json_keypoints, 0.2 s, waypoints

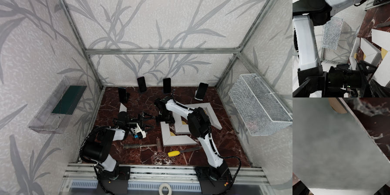R 318 -34 22, -23 0 -97, 5 -100 -1, 89. L 257 64 194, 1 -100 0, -26 0 -97, 91. Camera -89 80 892, 62 3 -79, 1 -100 -3
{"right": {"points": [345.4, -33.7, 138.6, 315.0, 20.4, 22.2, 320.5, -88.9, 21.5]}, "left": {"points": [255.8, 183.6, 193.4, 242.1, 63.4, 140.3, 271.0, 63.8, 247.1]}}

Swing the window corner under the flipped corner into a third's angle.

{"right": {"points": [347.7, -33.3, 126.6, 318.4, 21.3, 10.0, 326.0, -88.5, 8.6]}, "left": {"points": [256.8, 183.6, 193.0, 242.5, 63.5, 139.8, 271.4, 63.6, 246.4]}}
